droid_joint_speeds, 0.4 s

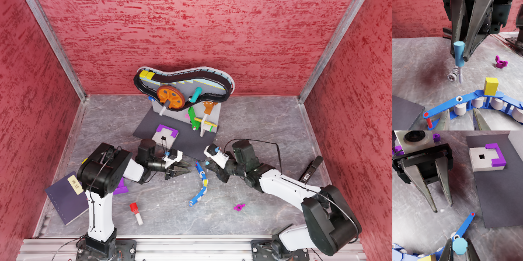R joints 30 82 38 3 -28 -21, 288 -58 117, 37 73 -58, 89 -45 0, 12. L joints -20 117 41 50 69 24, 294 24 77, -5 -99 -16, -100 5 2, 26. Camera -132 21 962, 57 -3 -82, -1 -100 3

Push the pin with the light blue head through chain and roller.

[0.00, 0.07, -0.08, 0.16, 0.01, 0.00, 1.00, 0.00, 0.00, 0.00, 0.00, 0.00, 0.00, 0.73]
